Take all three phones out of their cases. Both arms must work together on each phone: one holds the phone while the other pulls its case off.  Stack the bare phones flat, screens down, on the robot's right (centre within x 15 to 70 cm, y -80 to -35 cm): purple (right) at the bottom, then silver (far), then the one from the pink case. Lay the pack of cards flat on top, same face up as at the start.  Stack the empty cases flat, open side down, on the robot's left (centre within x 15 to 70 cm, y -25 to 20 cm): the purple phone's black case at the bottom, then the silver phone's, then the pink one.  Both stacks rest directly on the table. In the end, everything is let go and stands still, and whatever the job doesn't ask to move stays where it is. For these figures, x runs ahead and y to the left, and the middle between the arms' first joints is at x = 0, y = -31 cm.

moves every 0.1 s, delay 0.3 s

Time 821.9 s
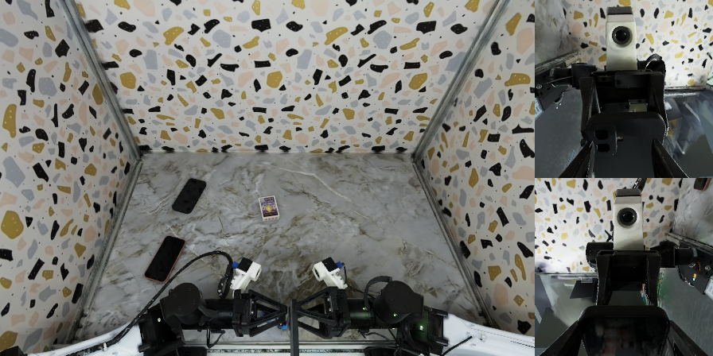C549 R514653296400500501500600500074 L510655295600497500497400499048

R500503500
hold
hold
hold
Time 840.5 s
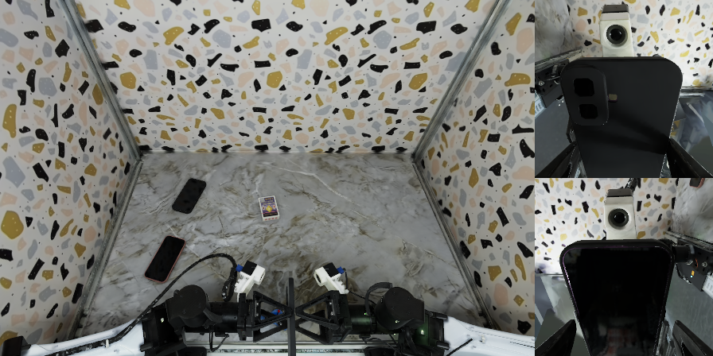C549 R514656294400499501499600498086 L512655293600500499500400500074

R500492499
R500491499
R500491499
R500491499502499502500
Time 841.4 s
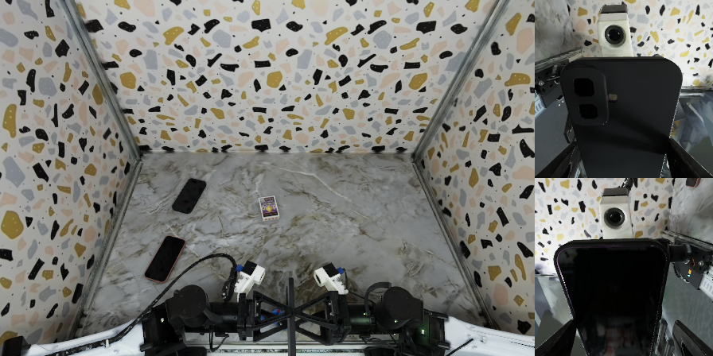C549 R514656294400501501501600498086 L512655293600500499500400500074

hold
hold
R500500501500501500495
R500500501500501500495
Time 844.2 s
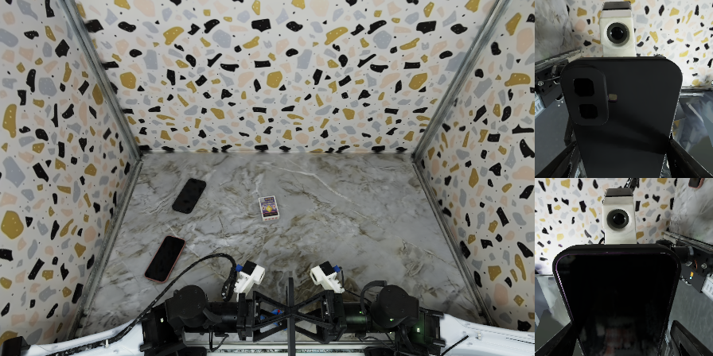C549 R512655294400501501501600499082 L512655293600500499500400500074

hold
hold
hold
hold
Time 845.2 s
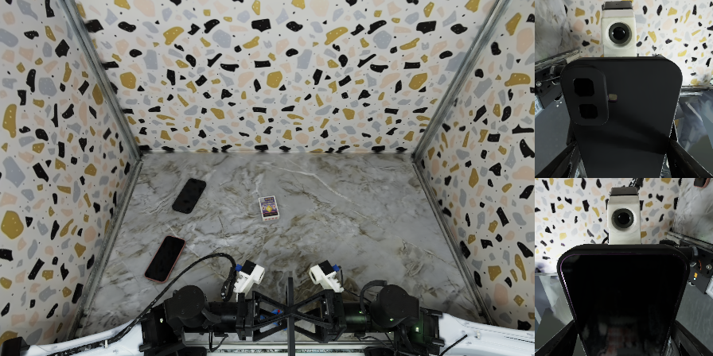C549 R512654294400500501500600499082 L512655293600499499499400499074

R501502500
R501502500
R501502500
R501502500
hold
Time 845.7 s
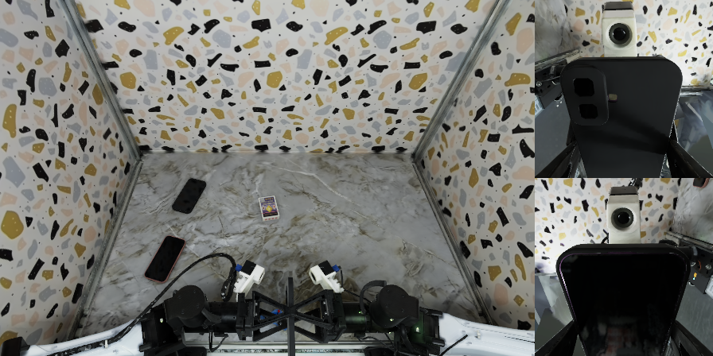C549 R512654294400500501500600499082 L512655293600499499499400499074

hold
hold
R500502500
R500503500
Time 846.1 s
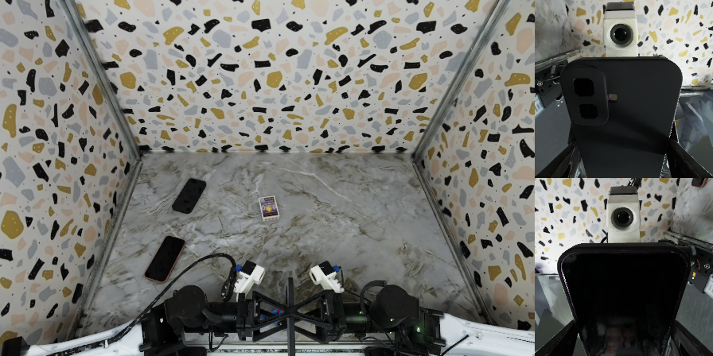C549 R512654294400501501501600499082 L512655293600500499500400499074

R500503500
R500503500
R500503500
R500503500
R500503500
R500502500
R500503500
R500503500
R500502500
R500502500
R500502500
R500502500
R500502500
R500502500
R500502500
R500502500500500498468
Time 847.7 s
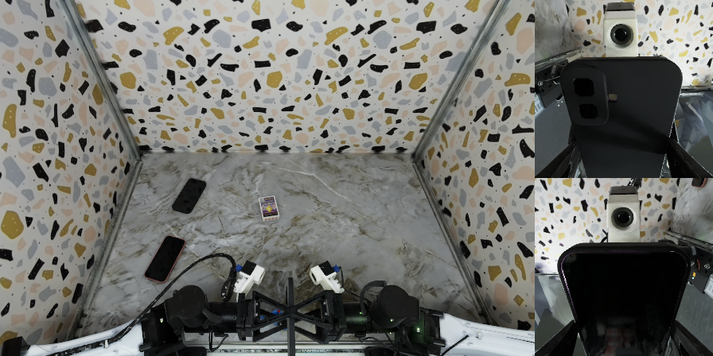C549 R512654294400500501500600499082 L512655293600500499500400499074

R500502500500500498468
R500502500500500499471
R500502500500500499471
R500501500500500499471
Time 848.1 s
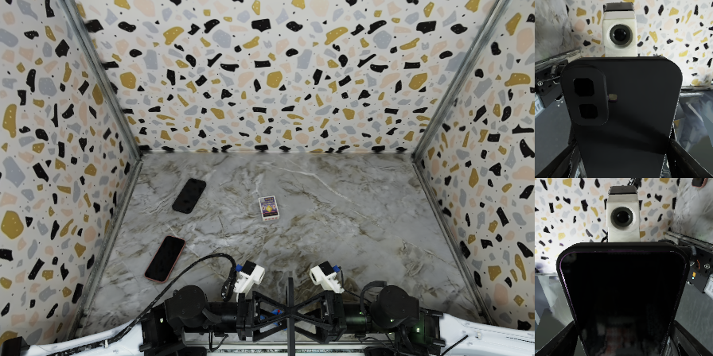C549 R512654294400500501500600499080 L512655293600500499500400499074

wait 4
R501501500 L499500500
R502501500 L498500500
R502501500 L498500500
R502501500
R502501500 L499502500
L499503500
L499502500
L499503500
L499503500
L499502500
L499502500
L499502500
L499503500
L499503500
L499503500
R503501500 L498503500
R504501500 L497502500
R504501500 L497502500
R503501499500499499474 L497501500
R503501499500500499474 L497501500
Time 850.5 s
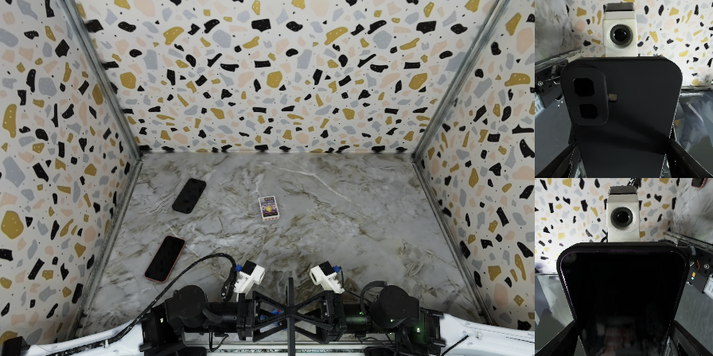C549 R512655294400501501501600499079 L512655293600500499500400499074

R503501500500500499474 L497501500
R503501499 L497501500
R503501499 L497501500
R503501499 L497501500
R503501500 L497501500
R503501500 L497501500
R503501499 L497501500
R503501499 L497501500
R503501499 L497501500
R503501499 L497501500
R504501499 L496501500
R505501499 L495501500
R505501499 L495501500
R505501499 L495501500
R505501499 L495501500
R505501499 L495501500
R505501499 L495501500
R505501499 L495501500
R505501500 L495501500
R505501499 L495501500
R505501499 L495501500
R505501499 L495501500
R505501500 L495501500
R505501500 L495501500
R505501499 L495501500
R506501499 L494501500
R507501499 L493501500
R507501500 L493501500
R507501499 L493501500
R507501499 L493501500
R507501499 L493501500
R507501499 L493501500
R507501499 L493501500
R500500500500500500477 L500500500
R500500500500500500477 L500500500
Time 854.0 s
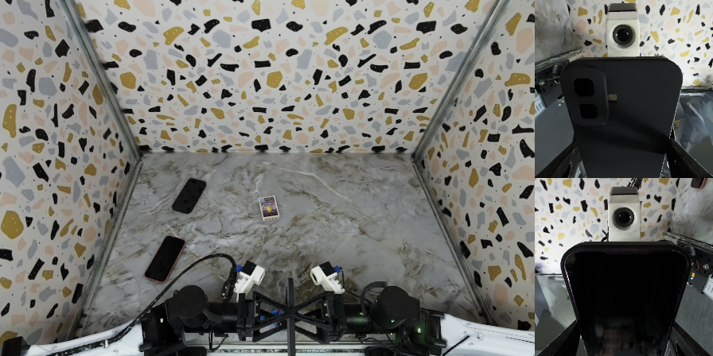C549 R512655294400501502501600500075 L512655293600500499500400499074

R500501500500500500477
R499502500
R500502500 L499500500
R501502500 L498500500
R501502500 L498500500
R501502500 L498501500
R501502500 L499503500
R501502500 L499503500
R501502500 L499503500
R501502500 L499503500
R501502500 L499503500
R501502500 L499503500
R501502500 L499503500
R501502500 L499503500
R501502500 L499503500
R501502500 L499503500
R501502500 L499503500
R502502500 L498503500
R503502500 L497503500
R503502500 L497503500
R503502500 L497503500
R503502499 L497503500
R503502499 L497503500
R503502499 L497503500
R503502499 L497503500
R503502499 L497503500
R503502499 L497503500
R503502499 L497503500
R503502499 L497503500
R503502499 L497503500
R503502499 L497503500
R503502499 L497503500
R501502499 L499503500
R499502499 L501503500
R499502499 L501503500
R499502500 L501503500
R499502500
R499502500
R499502500
R499502500
R499502500
R499502500
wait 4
R500499500500500500514
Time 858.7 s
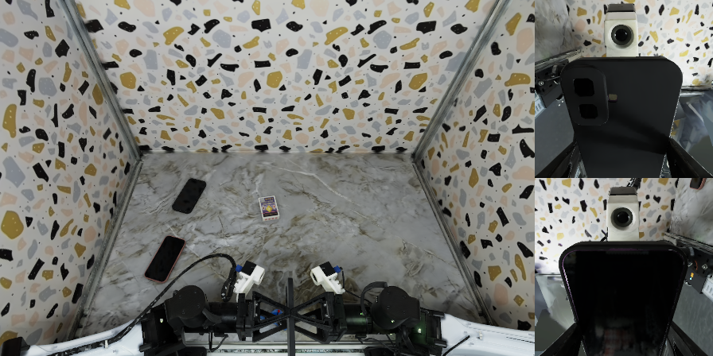C549 R512655294400501502501600500073 L512655293600500499500400499074

R500499500500500500513
R500499500500500500511
hold
hold
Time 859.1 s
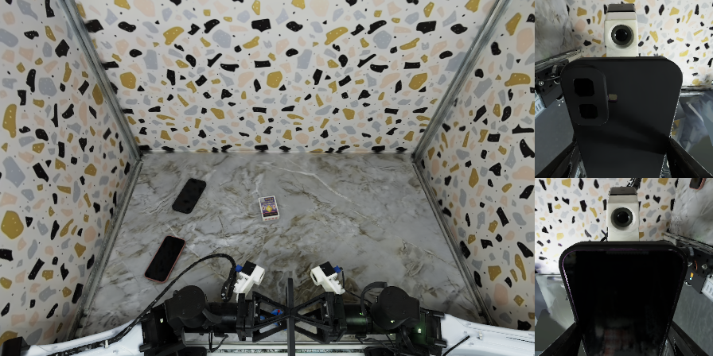C549 R512655294400502502502600500079 L512656293600500499500400499074

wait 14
R502498500
R505498500
R506498500
R507499500
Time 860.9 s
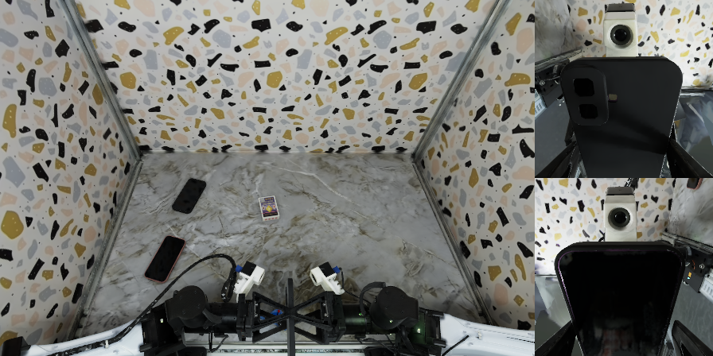C549 R512656294400503502503600500085 L512656293600500499500400500074

R506502500
R506503501
R504504501
R502505500
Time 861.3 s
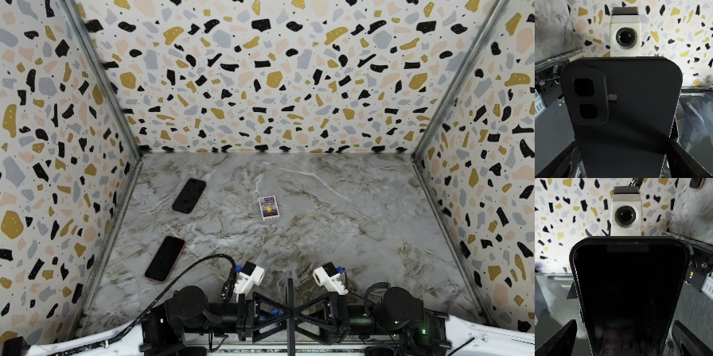C549 R514654293400501502501600500085 L512656293600500499500400500074

R501506500
R501505500
R501504500
R500504500
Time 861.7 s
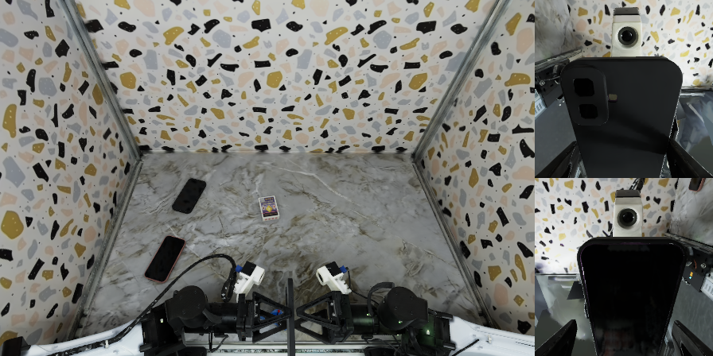C549 R515654293400501503501600500085 L512656293600500499500400500074

R500504500
R500504500
R500503500
R500502500
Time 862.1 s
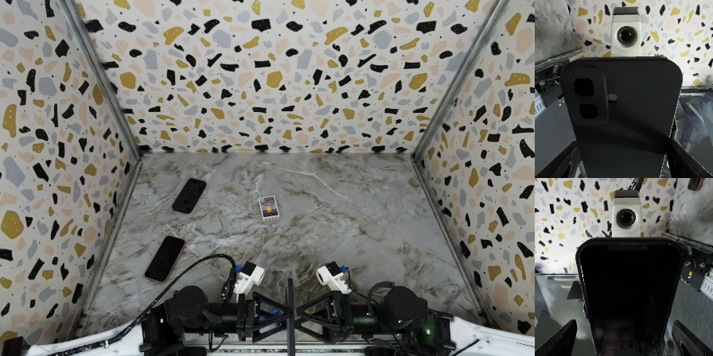C549 R515654294400502502502600500085 L512656293600500499500400500074

hold
hold
hold
hold
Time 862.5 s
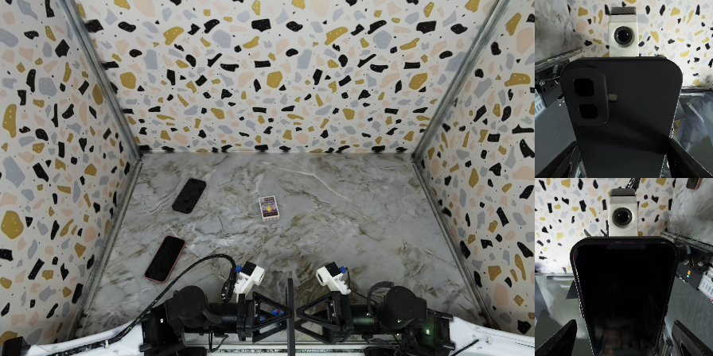C549 R515655293400502502502600500085 L512656293600500499500400500074

hold
R500498503499499499500 L500497503500500498490
R500497505498499498500 L501496505499499496490
R500495506498498497500 L501494507499499494490
R500493502498497498500 L501495506499499495490
R499491499499497499500 L500498504500500496490
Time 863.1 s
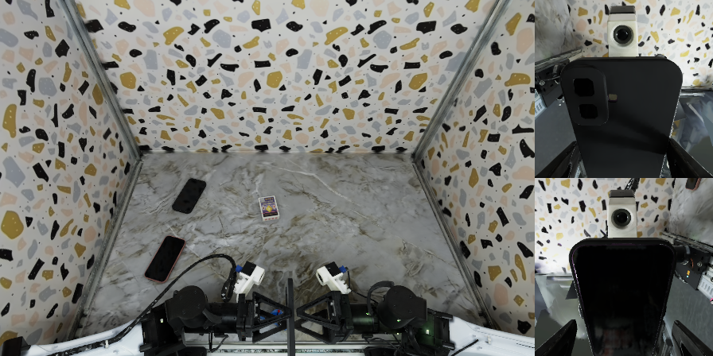C549 R515655294400502502502600499085 L512656293600500499500400500074

R499489497
R499488497 L499502500
R499487498 L499505500
R499487499 L499506500
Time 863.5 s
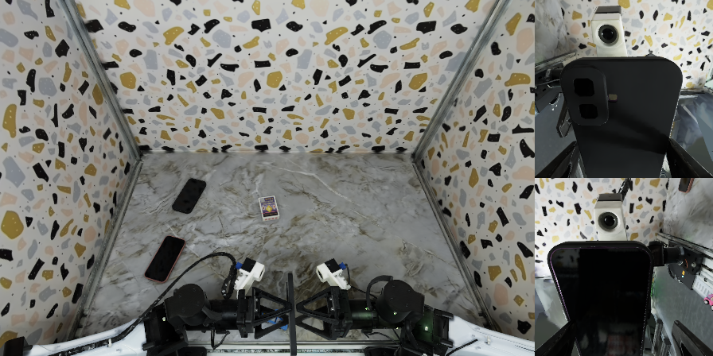C549 R516657296400505501505600498085 L512653295600496501496400501074

R499489499 L499506500
R499495500 L500506500
R500500500 L500503500
hold
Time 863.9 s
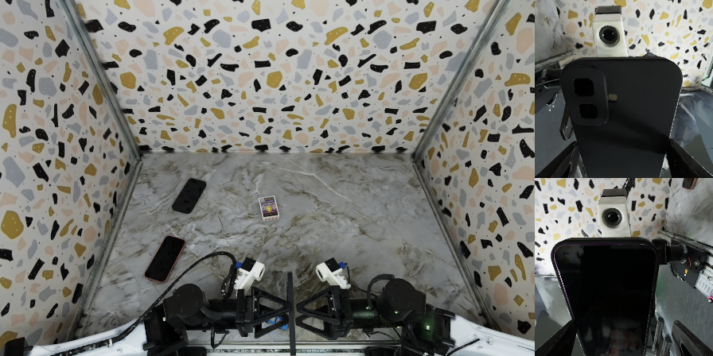C549 R516654295400504500504600498085 L512653295600494500494400500074

hold
hold
hold
hold
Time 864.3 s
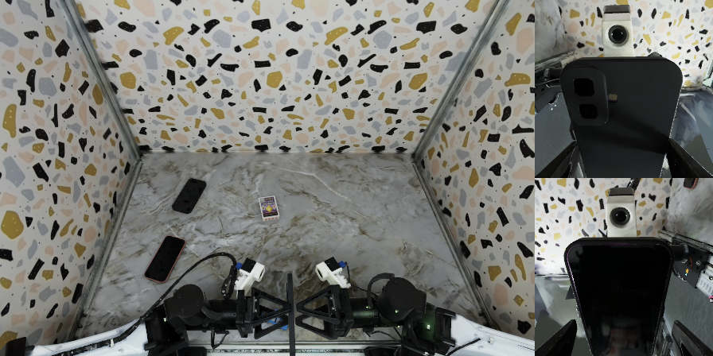C549 R515654295400505500505600498085 L512654295600495500495400500074

R498497500
R496496500
R497495500
R498497500
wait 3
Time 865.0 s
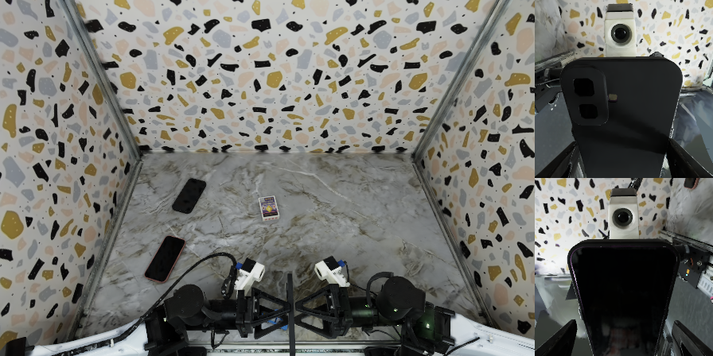C549 R515653296400505500505600498085 L512654295600495500495400500074

R499499500500502501500
hold
hold
hold
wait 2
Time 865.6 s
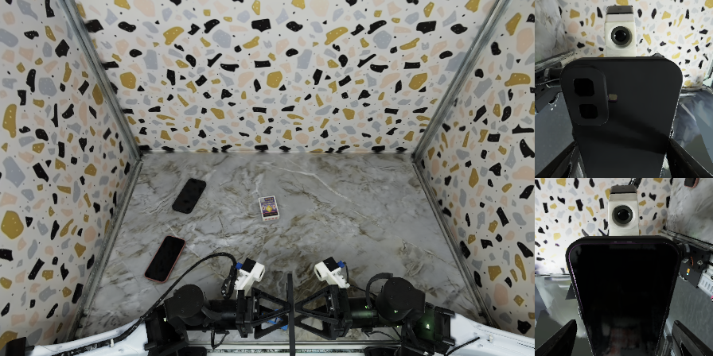C549 R515653295400505500505600498085 L512654295600495500495400500074

hold
hold
hold
hold
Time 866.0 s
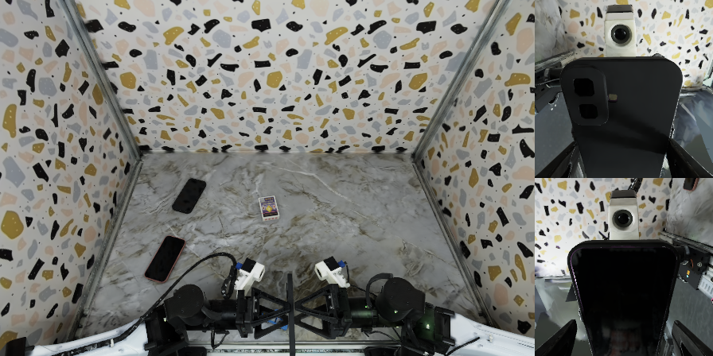C549 R515653296400505501505600498085 L512654295600495500495400500074

hold
R500502499
R500502499
R500503500
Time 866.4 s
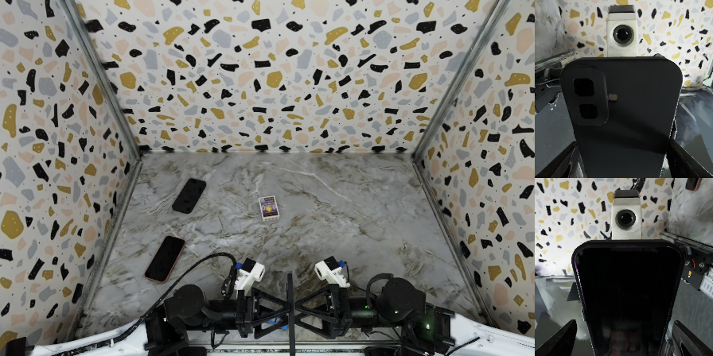C549 R515653296400504501504600498085 L512654295600495500495400500074

R500503501
R500503501
R499503500
R497503499
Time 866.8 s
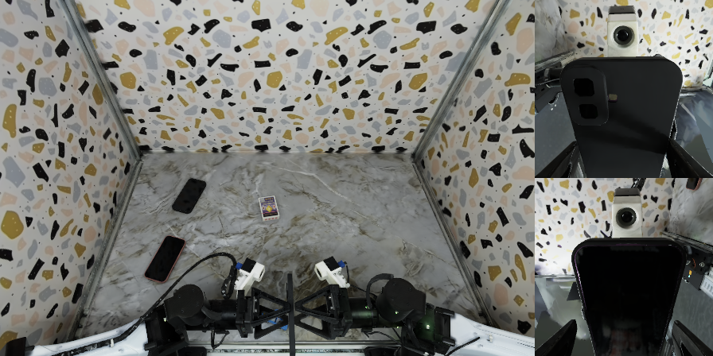C549 R515653295400504501504600498085 L512654295600495500495400500074

R496503500
R495503499500499499500
R497503500
R498501499
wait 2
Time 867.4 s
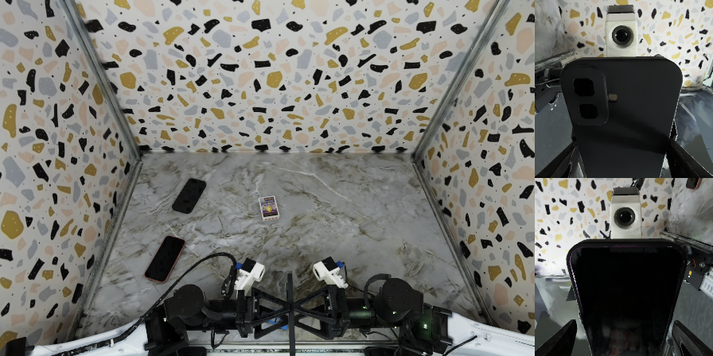C549 R513653295400505501505600498085 L512654295600495500495400500074

hold
hold
hold
R500499499
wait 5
R501499501
R501499502
hold
hold
hold
hold
R501499501501499500465
R501500501501500500465
R500500500501500500477
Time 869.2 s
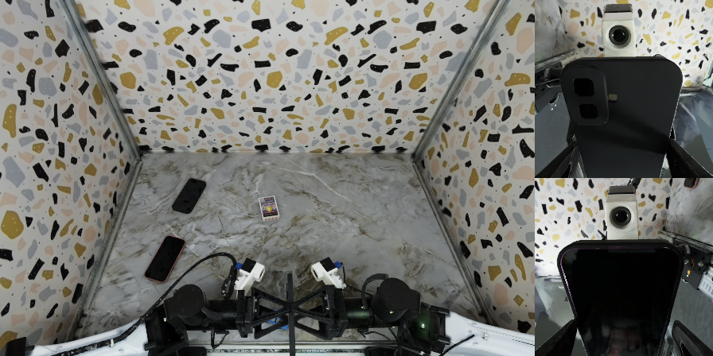C549 R513654295400505500505600498085 L512654295600495500495400501074

R500500500501500500477
R500500500501500500477
hold
hold
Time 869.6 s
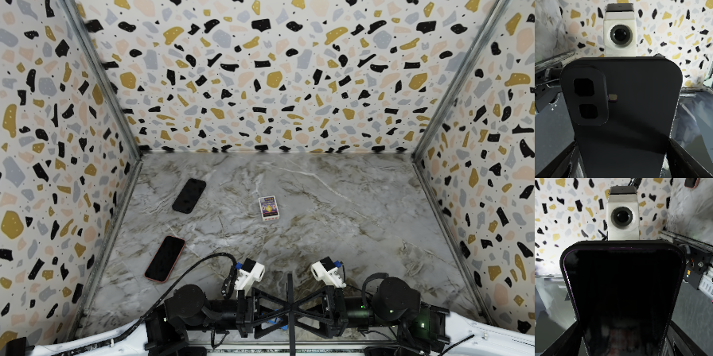C549 R513654295400505500505600498074 L512654295600495500495400500074

hold
hold
R500500500500500500514
R500500500500500500509
R500500500500500500507
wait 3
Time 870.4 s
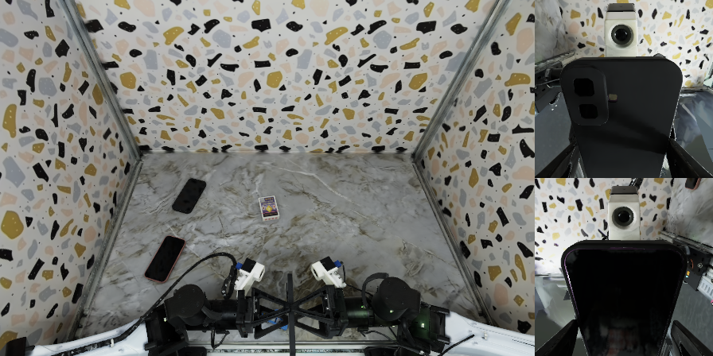C549 R513654295400505500505600500083 L512654295600495500495400500074

hold
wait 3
R501500500
R502500500
hold
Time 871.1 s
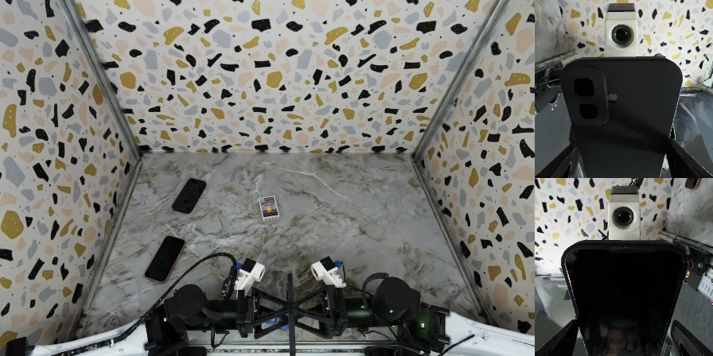C549 R513654295400505500505600499083 L512654295600495500495400501074

hold
R500503500
R500503500
R500503500
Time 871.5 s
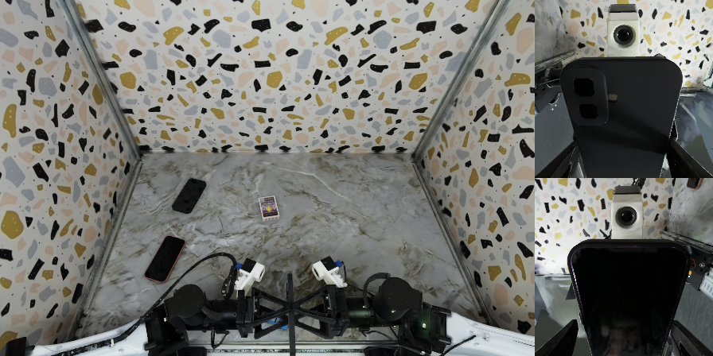C549 R513653295400504500504600499083 L512654295600495500495400501074

R500502500
hold
hold
hold
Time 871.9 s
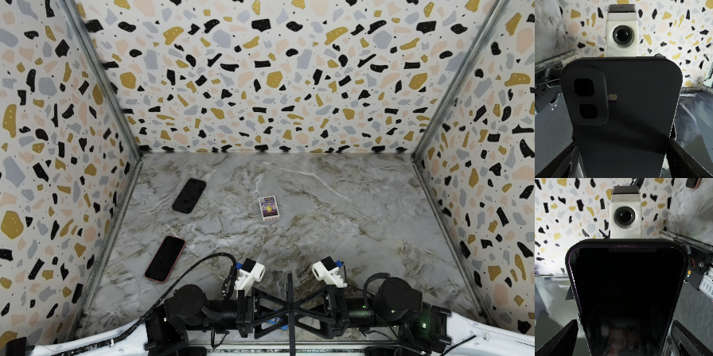C549 R513653295400505500505600499083 L512654295600495500495400501074

hold
R500500500500500500467
R500500500500500500467
R500500500500500500477
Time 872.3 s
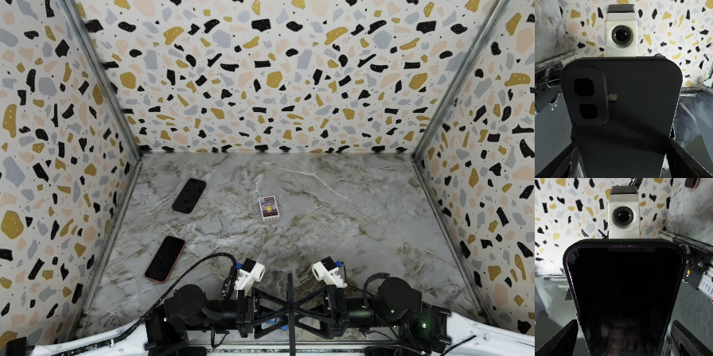C549 R513654295400505500505600499083 L512654295600495500495400501074

R500500500500500500477
R500500500500500500477
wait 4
L500500500500500500514
L500500500500500500512
L500500500500500500510
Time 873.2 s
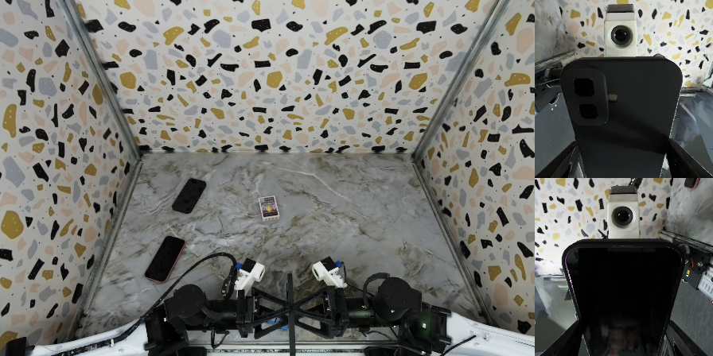C549 R513654295400505500505600498074 L512654295600495500495400501074

R500496500
R500496500
R500496500
R500496500
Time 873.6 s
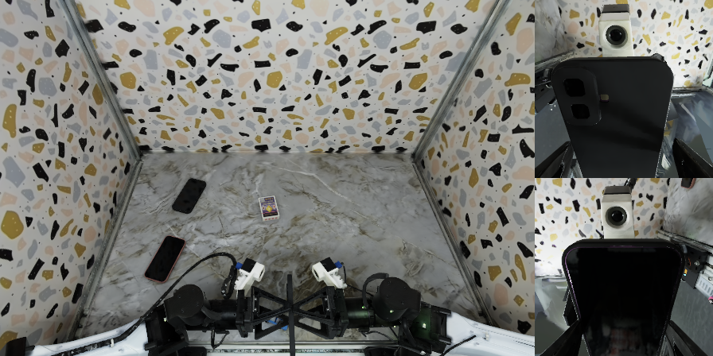C549 R513655295400507500507600498073 L512654295600495500495400500085

R500497500
R500496500
R500497500
R500497500
R500497500
R500497500
R500497500
R500497500
R500497500
R500497500
R500497500
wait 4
L498501500
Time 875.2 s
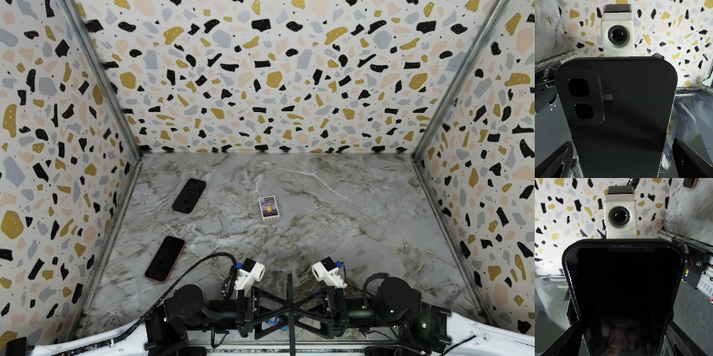C549 R513654295400506500506600498073 L512654295600495500495400500085

L495501500
L493503500
L492504499
L496508499499501503500
L499510499498501503500
L501513499497501504500
L501511500498501504500
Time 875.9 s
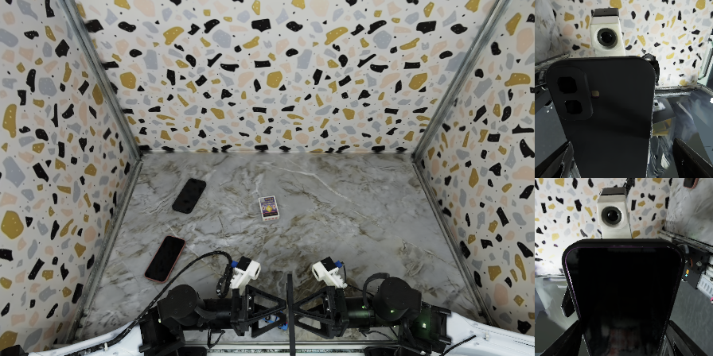C549 R513654295400506500506600498073 L510651295600491501491400499085

L501511500498501504500
L501511500498501504500
L501509500498501503500
L501508500
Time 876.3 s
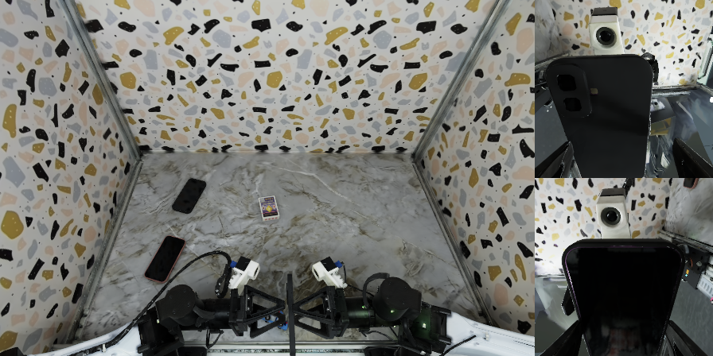C549 R513654295400506500506600498073 L510652295600492501492400499085

L501506500
L500502500
hold
hold
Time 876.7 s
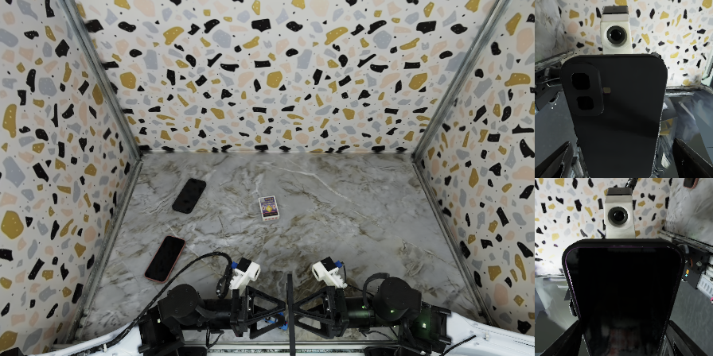C549 R513654295400506500506600498073 L510654295600495500495400500085

hold
hold
L500499500500499499460
L500498500501499499460
L500499500501499499479
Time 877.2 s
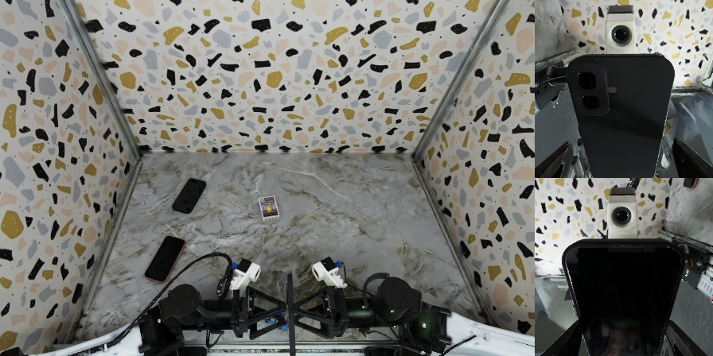C549 R513654295400506500506600498073 L510654295600495500495400501085

hold
hold
L499498500
L500497500
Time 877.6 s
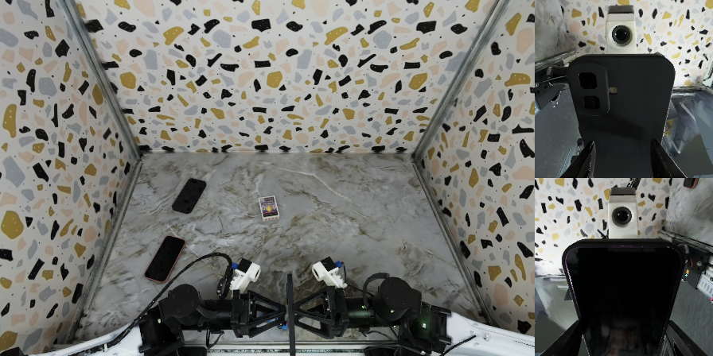C549 R513654295400506500506600498073 L510655295600495500495400501046

L500497499
hold
hold
hold
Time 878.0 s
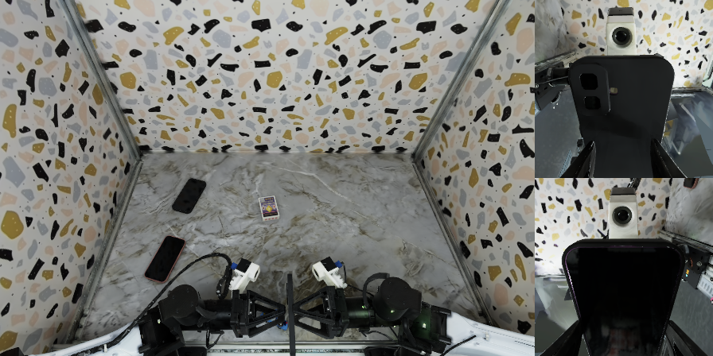C549 R513654295400506500506600498073 L510655295600495500495400501046

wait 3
L501498500
L503498500
L504499500
L505499500
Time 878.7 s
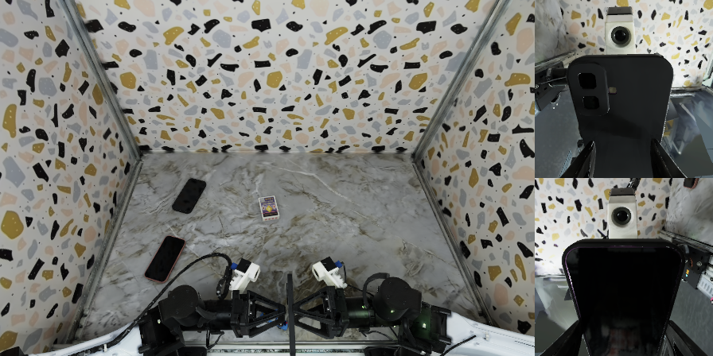C549 R513654295400506500506600498073 L510654295600495500495400500046

L503498501
L502497501
L501496501
L501497501
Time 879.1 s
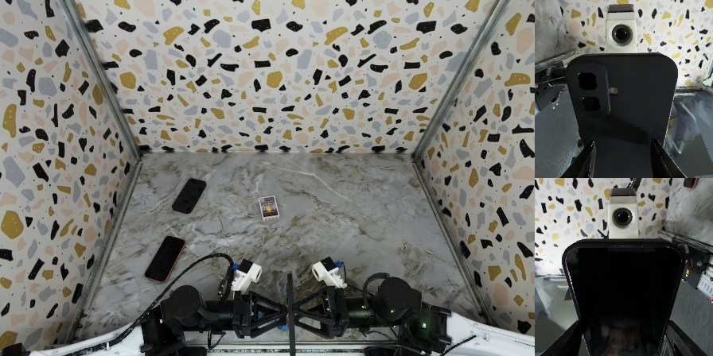C549 R513654295400506500506600498073 L511655295600495500495400501046

L501497501
L501497501
L500497501
L500496500
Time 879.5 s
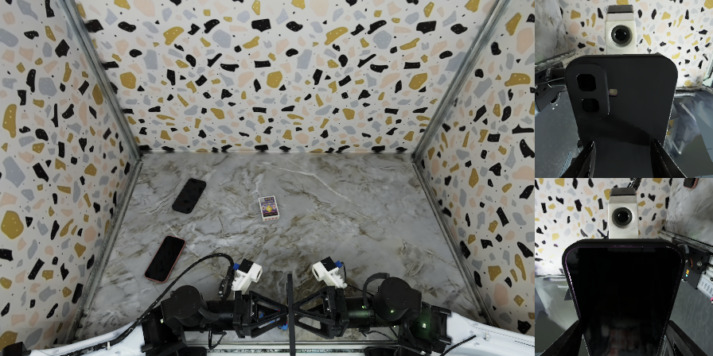C549 R513654295400506500506600498073 L511655295600495500495400500046

L500496500
L500496500
L500496500
L500496500
L500497500
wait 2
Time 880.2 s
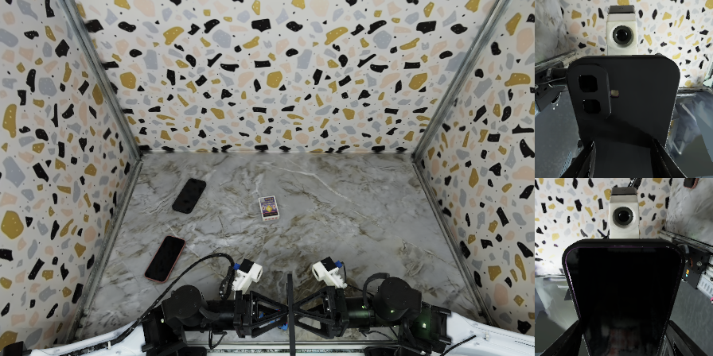C549 R513654295400506500506600498073 L511655295600495500495400500046

hold
R499501500 L501499500
R498501500 L502499500
R498501500 L502499500
R498501500
R498501500
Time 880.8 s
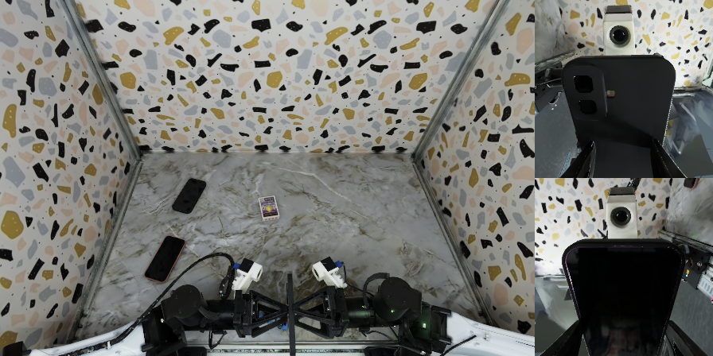C549 R513654295400506500506600498073 L511654295600494500494400500046

R498501500
hold
hold
hold
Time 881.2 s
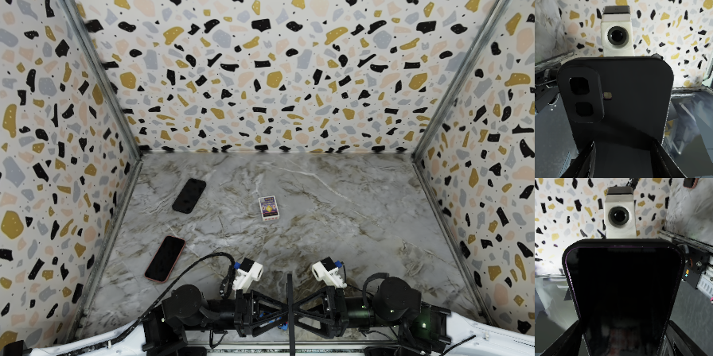C549 R513654295400506500506600498073 L511654295600494500494400500046

hold
R498500500 L502502500
R497499500 L503502500
R498499500 L503502500
R498498500 L502502500
R498498500 L502502500
